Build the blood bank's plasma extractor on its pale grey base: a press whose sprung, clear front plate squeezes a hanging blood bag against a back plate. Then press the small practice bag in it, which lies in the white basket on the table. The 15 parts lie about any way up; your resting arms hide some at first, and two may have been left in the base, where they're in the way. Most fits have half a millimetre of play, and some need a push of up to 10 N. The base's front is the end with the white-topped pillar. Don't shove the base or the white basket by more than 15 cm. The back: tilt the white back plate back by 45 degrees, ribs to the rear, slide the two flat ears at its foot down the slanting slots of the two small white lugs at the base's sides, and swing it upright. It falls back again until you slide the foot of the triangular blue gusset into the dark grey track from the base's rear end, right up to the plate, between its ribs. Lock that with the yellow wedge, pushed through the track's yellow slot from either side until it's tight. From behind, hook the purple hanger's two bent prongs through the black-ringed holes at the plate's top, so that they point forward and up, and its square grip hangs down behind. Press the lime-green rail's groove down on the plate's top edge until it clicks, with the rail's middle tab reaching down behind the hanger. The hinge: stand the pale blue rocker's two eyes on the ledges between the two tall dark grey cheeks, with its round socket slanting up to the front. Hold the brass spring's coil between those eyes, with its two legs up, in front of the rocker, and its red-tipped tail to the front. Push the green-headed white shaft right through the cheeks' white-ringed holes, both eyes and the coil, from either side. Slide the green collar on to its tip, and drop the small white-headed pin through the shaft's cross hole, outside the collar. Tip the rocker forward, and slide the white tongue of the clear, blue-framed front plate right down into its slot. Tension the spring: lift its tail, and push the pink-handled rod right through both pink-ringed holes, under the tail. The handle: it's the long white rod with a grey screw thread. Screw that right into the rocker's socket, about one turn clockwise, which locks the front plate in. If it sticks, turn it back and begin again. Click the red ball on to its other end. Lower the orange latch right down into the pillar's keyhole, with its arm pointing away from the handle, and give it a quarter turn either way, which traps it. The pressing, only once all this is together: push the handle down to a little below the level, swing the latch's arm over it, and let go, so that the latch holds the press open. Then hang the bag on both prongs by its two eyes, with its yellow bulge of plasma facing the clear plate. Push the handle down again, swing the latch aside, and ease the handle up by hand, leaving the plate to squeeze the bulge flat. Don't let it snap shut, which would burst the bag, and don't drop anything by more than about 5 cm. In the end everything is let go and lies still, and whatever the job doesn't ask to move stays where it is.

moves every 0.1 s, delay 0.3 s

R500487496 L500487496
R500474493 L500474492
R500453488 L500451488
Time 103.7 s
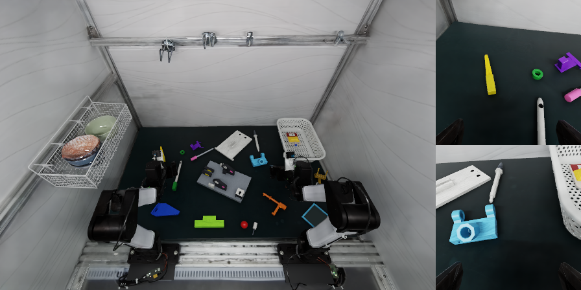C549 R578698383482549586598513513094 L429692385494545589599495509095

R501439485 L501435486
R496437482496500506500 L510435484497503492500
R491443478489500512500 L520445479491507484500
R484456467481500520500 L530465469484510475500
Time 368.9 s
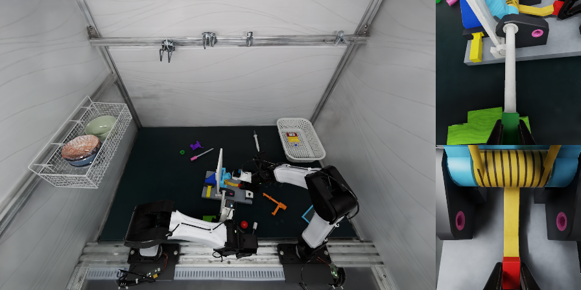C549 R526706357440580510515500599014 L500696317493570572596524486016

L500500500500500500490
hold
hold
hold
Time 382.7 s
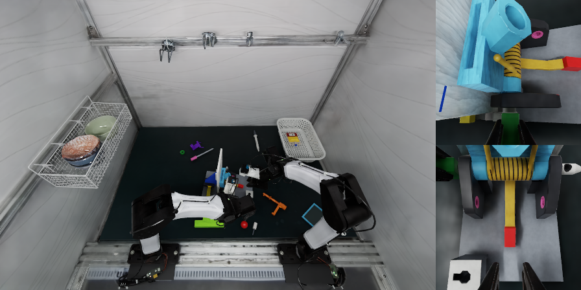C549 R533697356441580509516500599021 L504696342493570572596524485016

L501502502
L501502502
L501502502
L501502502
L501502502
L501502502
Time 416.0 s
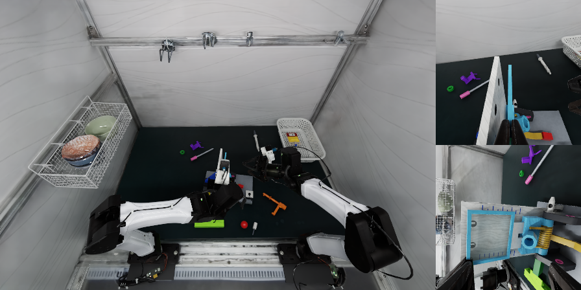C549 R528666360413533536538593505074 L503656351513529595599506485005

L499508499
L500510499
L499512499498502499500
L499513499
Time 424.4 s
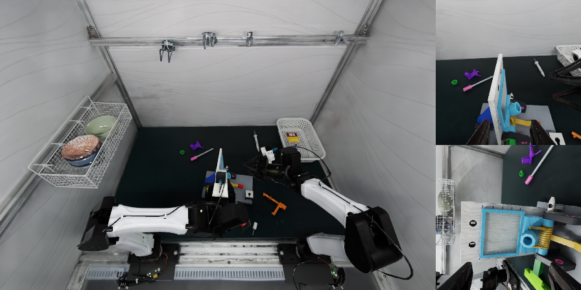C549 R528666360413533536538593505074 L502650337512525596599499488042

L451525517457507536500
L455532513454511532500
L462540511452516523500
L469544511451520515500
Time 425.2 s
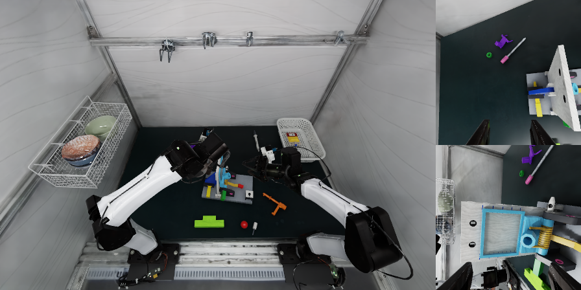C549 R528665360413533536538593505074 L478640355492577563594527479042

L501552549489536471500
L500552553498534470500
L495551553507532470500
L491548554514529471500
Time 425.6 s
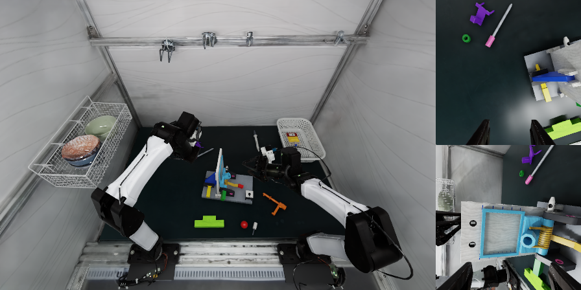C549 R528665360413533536538593505074 L467654368510593534589507455042

L484548549521526473500
L479549546526524474500
L478551537529522477500
L477551532532520479500
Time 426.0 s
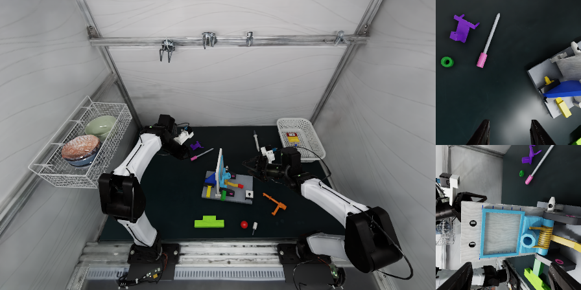C549 R528665360413533536538593505074 L460670382536589528578488439042

L487547523531517483500
L495541519529515486500
L508526516523512490500
L514516515518510492500
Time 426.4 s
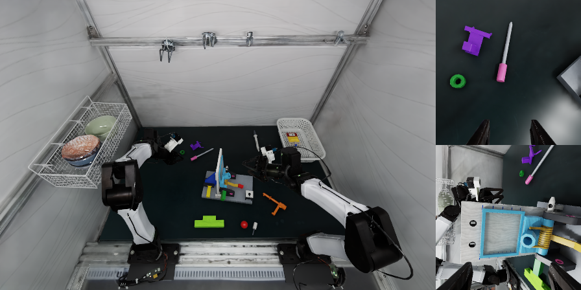C549 R528665360413533536538593505074 L448689393556574537567486427042

L514506510512507493500
L511504503508506493500
L510505496503505493500
L510507493500505493500
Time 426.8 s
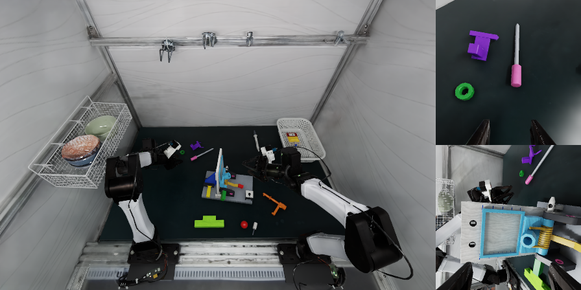C549 R528665360413533536538593505074 L446701398565561546560496420042

L510509491499505494500
L509509491498504494500
L508509491498504495500
L506504494499503496500
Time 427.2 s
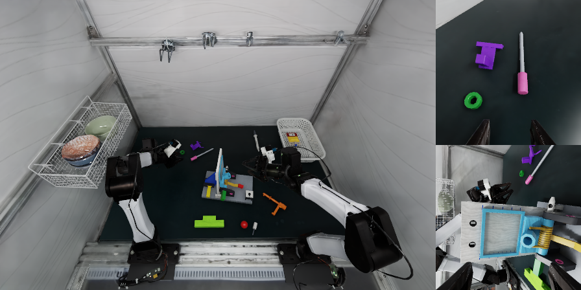C549 R528665360413533536538593505074 L446700401566557549559502419042

L504500498500502497500
L502499499
hold
hold
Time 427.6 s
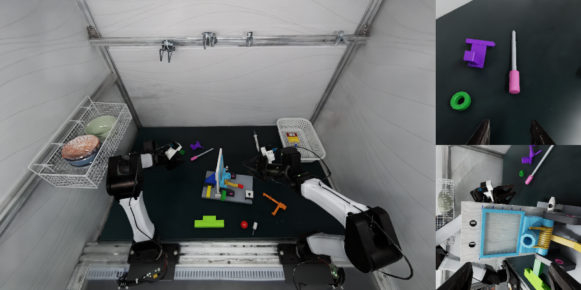C549 R528665360413533536538593505074 L448702399569555546557498418042

hold
hold
L510509505
L518515509
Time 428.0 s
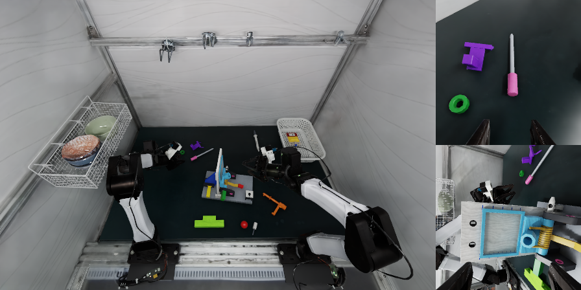C549 R528665360413533536538593505074 L448702399571554546556498417042

L522519511500500500500
L518517512
L510511515501497501500
L507507515502496502500
L503504515502496502500
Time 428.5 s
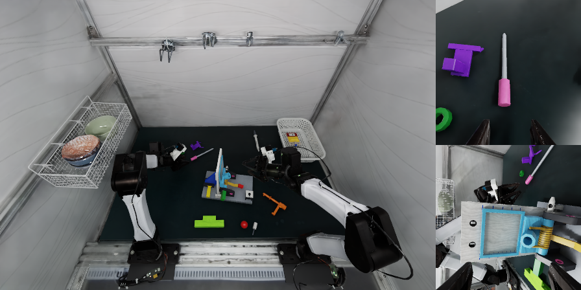C549 R528665360413533536538593505074 L455707400573553543552496415042

L503502514502496502500
L502501514501496502500
L502501514501496502500
L502501514501497502500
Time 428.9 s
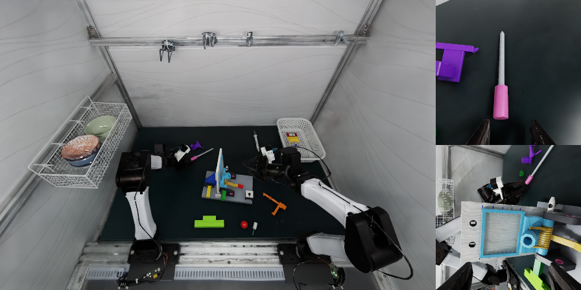C549 R528665360413533536538593505074 L459710401573553543553496415042

L502500515502497502500
L501498515502497502500
L499498513502497502500
L497498511501497502500
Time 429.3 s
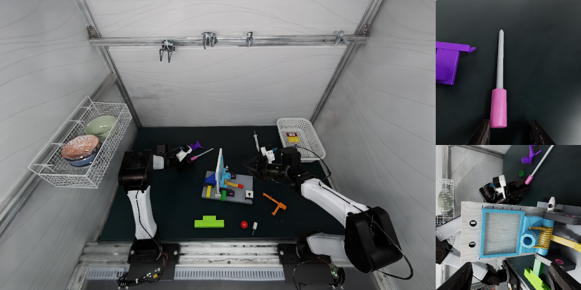C549 R528665360413533536538593505074 L461712402573553543553496415042

L496498510501497502500
L496498509501497502500
L496497509501497502500
L497498507501497501500
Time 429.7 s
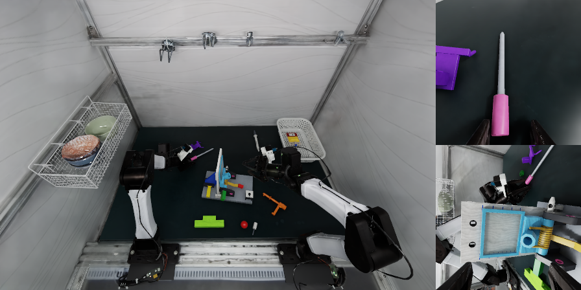C549 R528665360413533536538593505074 L462712403573553543553497415042

L498498505
L499499503
L500499502
hold
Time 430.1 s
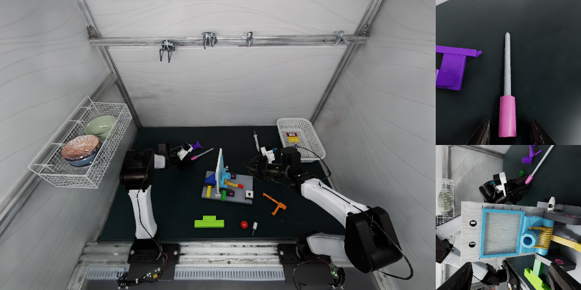C549 R528665360413533536538593505074 L461712405571554545555498416042

hold
hold
hold
L500499500500500500460
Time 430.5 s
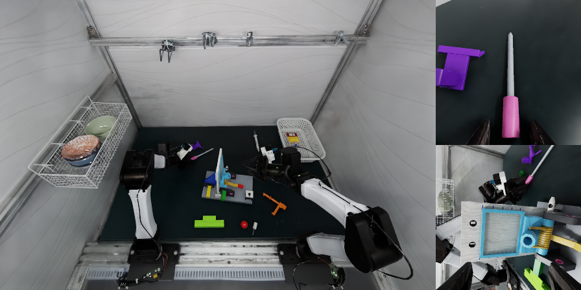C549 R528665360413533536538593505074 L461712406571554546556498417042

L500499499500500500460
L500499499500500500481
L500500499500500500486
L501499499500500500486
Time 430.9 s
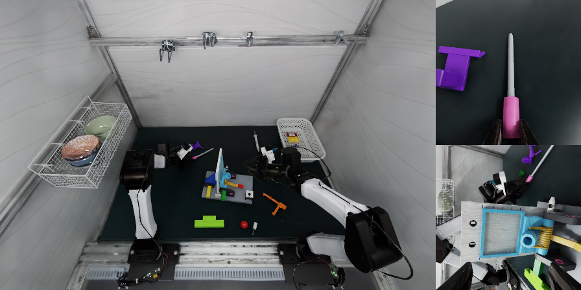C549 R528665360413533536538593505074 L461712406571554546556498417017

L500499499500500500486
L500500500
L500500500
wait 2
R513494504503505496500 L500489500
R527489508506510491500 L500479500
R548480507510517483500 L504457509502500502490
R564474505513521477500 L507434520505500504490
R571478493511522472500 L516417530508499506490
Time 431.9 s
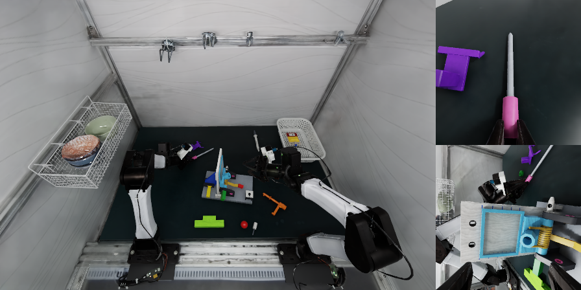C549 R528666360413534536538592505074 L461712406571554546556498417015

R572488484507521470500 L522415530508498507490
R562502475501518471500 L529424521504496507490
R554509472497515473500 L531433513501494506490
R539513474495511478500 L535436504498492505490
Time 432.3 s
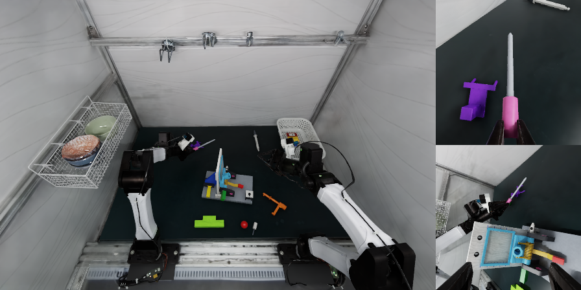C549 R548652362432540561556582509074 L465695414569553549555506417015

R531513478495508482500 L537433499498490504490
R519512484495505488500 L540432492497488503490
R512510490496503492500 L541432485496487502490
R507507494497501495500 L542438476494486501490
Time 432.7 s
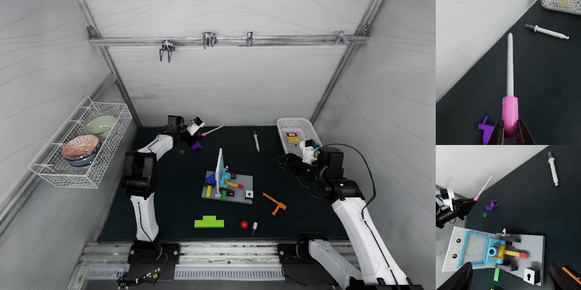C549 R563649355452551571574568501074 L478674419565554553556513418015

R505505497499501497500 L541443470492484500490
R504503498 L540451461491483499490
R503502498 L538456455490482498490
R503502498 L536463448489480497490
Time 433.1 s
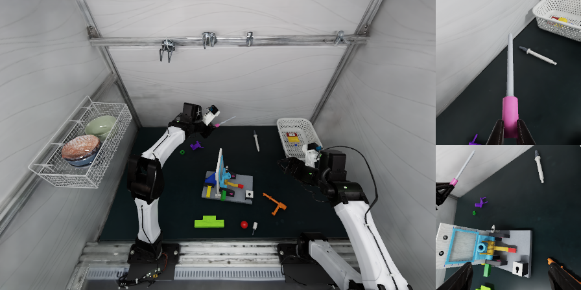C549 R565652352457556570578563497074 L497655415560557556561512422015

R502502498 L533466446489479496490
R501502499 L529474442488477496490
L525479439488476496490
L520487437489476497490
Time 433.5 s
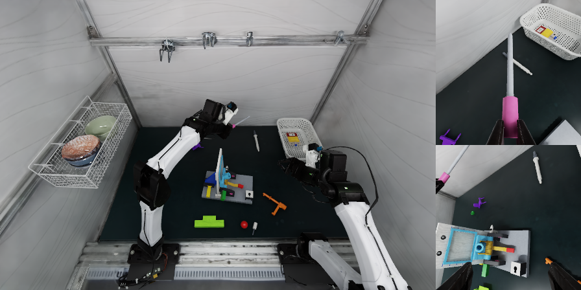C549 R566652352458557571579562497074 L513646402555561557569505427015

L516491435490475497490
L511497435492474498490
L507499436493474498490
L502504437496474499490
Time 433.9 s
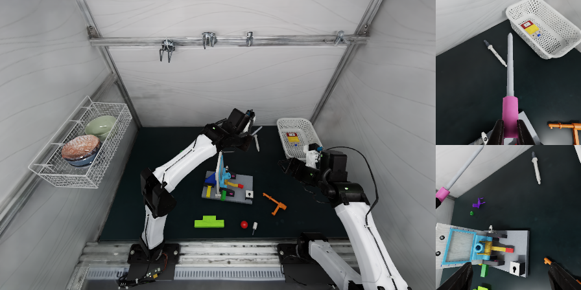C549 R566652352459557571579561497074 L531643378547569555579494440015

L498509439497474499490
L492516441500475501490
L488524442502476503490
L482530444505477504490
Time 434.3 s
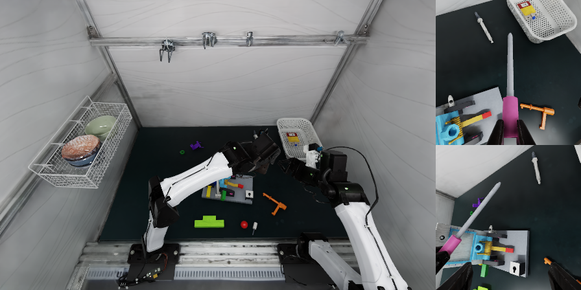C549 R566652352459557571579561497074 L539647356539574555587490452015

L479531447508478504490
L474536451511481505490
L471537455514482505490
L464542461517485506490
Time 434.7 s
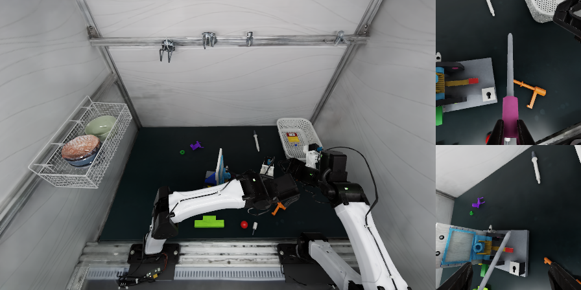C549 R566652352459557571579561496074 L542656332528576558594491467015

L461545466519488507490
L454550475520491509490
L450550482521493510490
L445547494521496511490
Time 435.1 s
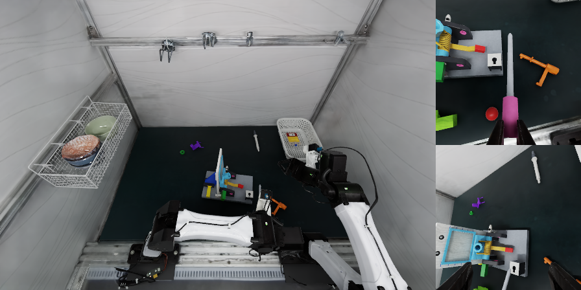C549 R566652352459557571579561496074 L535672310516572567598499478015

L445543501521498511490
L454531510518499510490
L465520513515500508490
L478509515511501506490
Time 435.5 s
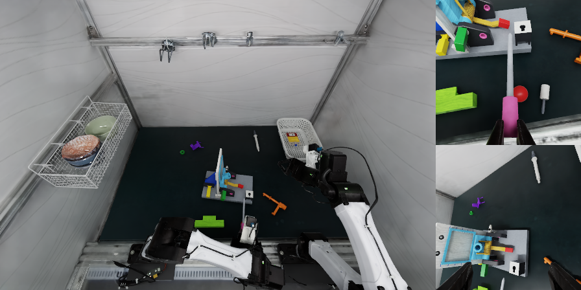C549 R566652352459557571579561496074 L519692301505562578598513483015

L484504515509501505490
L490499513508502504490
L492496510507502505490
L493494509507502505490
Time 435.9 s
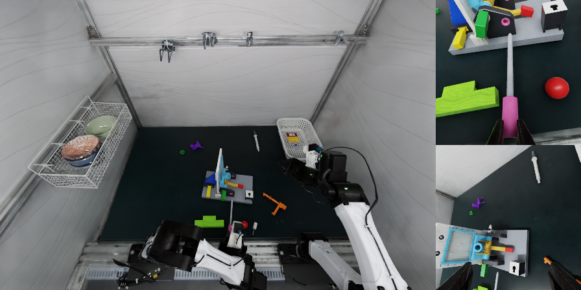C549 R566652352459557571579561496074 L509701302501555583597520486015

L492493509507502506490
L492492509507502506490
L491493509507502507490
L492493507506501507490
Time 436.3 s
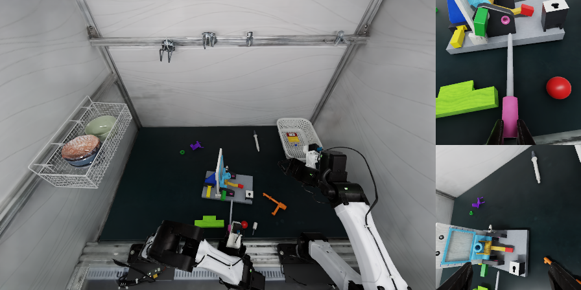C549 R566652352459557571579561496074 L509702303502555584597519486015

L493495506504501506490
L494497504502500504490
L496499503
L498500501
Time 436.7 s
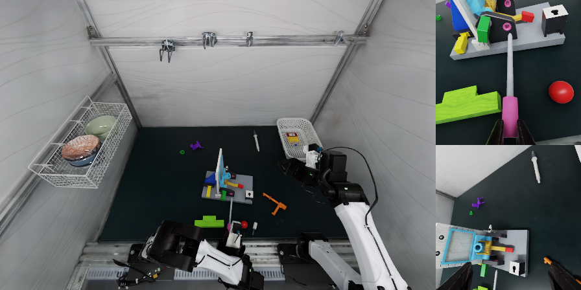C549 R566652352459557571579561496074 L509701304502551586597521485015

hold
hold
hold
hold
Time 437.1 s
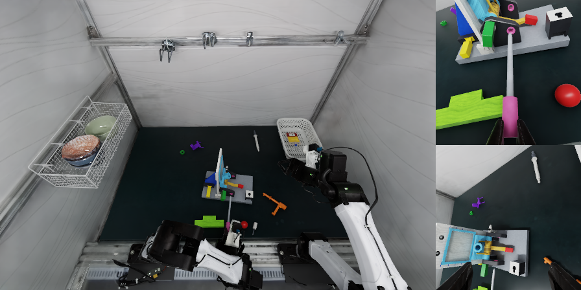C549 R566652352459557571579561496074 L507700305500549587596525486015

R497506503500493496460
R493512506501487492460
R486522509503476486478
R482530511505468483500
R479533509509462482500
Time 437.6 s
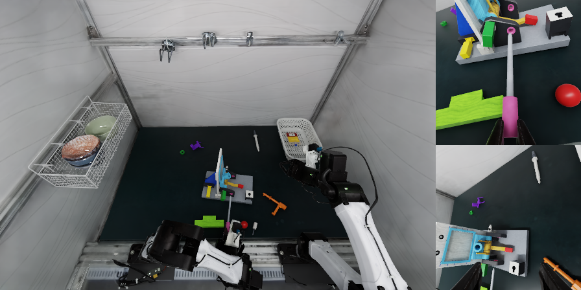C549 R566653352458558570580560498045 L507700305500549587596525485015

R476532507512458483500
R474528504516456485500
R473527503518454488500
R472530500519454490500
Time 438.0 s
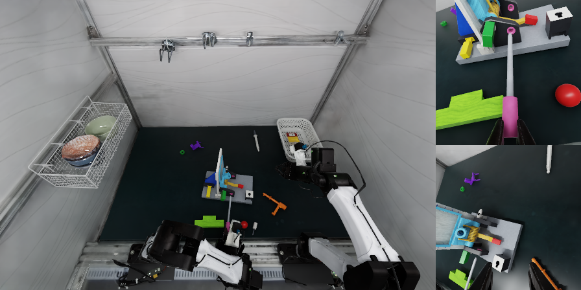C549 R563664356450566557586548519034 L507700305500549587596525485015

R472531498520454493500
R471531496522454496500
R470531495523454498500
R468532492524456501500
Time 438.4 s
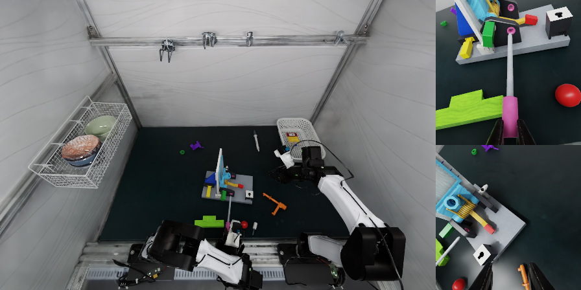C549 R558673357440567544577535553034 L507700305500549587596525485015

R467533491524457503500
R468528491521465505500
R469523493518472506500
R475513494513481506500
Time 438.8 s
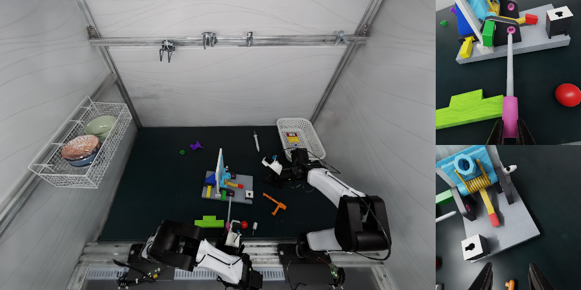C549 R549687357428565524545517588034 L507700305500550587596525485015

R479507496509487505500
R487502497505493504500
R491501496501495504500
R494501494498497503500
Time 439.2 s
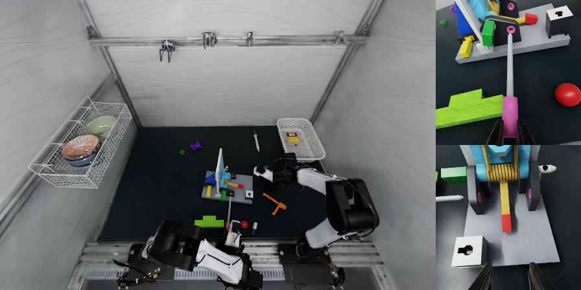C549 R541696356422560515521503598034 L507700305500550587596525485015

R495501493497497503500
R495501493497497503500
R495501492496497503500
R496502492496497502500
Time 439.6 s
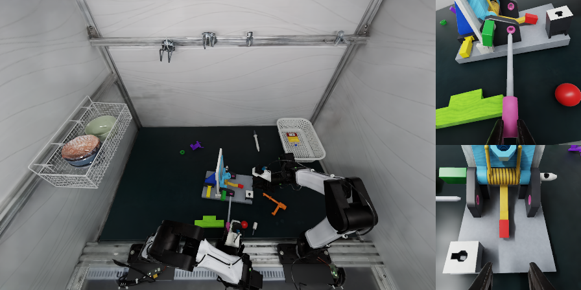C549 R540696357421559516518497598034 L507700305500550587596525485015

R498502494497498502500
R499501496
R500500497
hold
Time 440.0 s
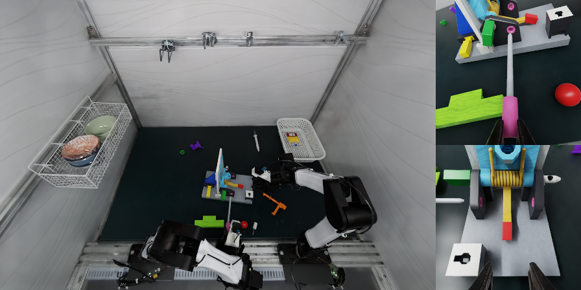C549 R539696356419558514516499599034 L507700305500550587596525485015

hold
hold
hold
hold
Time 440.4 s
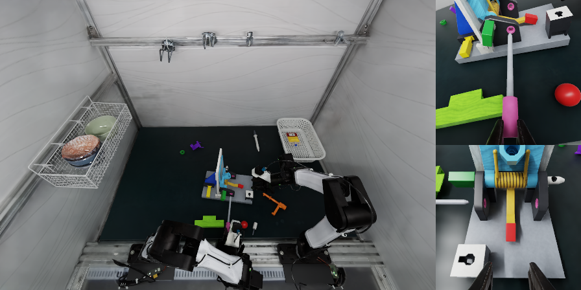C549 R539696355419557512515500599034 L507700305500550587596525485015

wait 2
L500500502
L501500503
L501500505
L501500506
L501500505
L500499503
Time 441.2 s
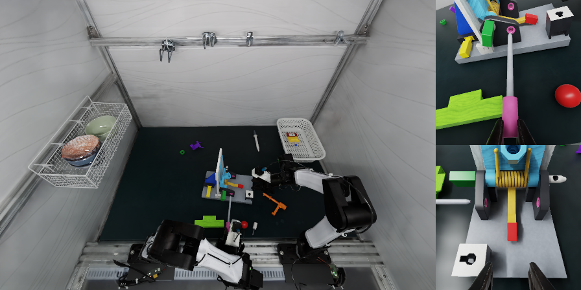C549 R539696354419557512515501599034 L507700306500550587596525486015

hold
hold
L499498501
L498498501
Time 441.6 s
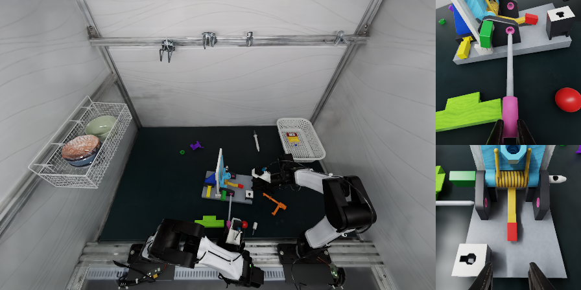C549 R539696354419557512515501599034 L508701307500551586596525486015

L498498501
L498498501
L500498501
L501497500
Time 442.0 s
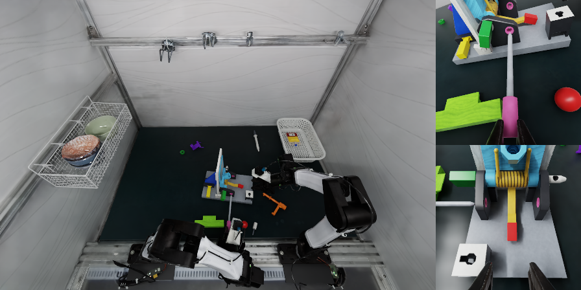C549 R539696354419557512515501599034 L508701307500551586596525486015

L501497500
L500498500
hold
hold
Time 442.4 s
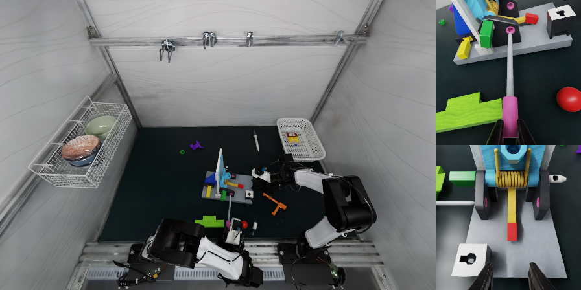C549 R539696354419557512515501599034 L508701307500550586596525486015

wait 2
L500500500500501500490
L500501501
L501500502
L502500503
L502500504
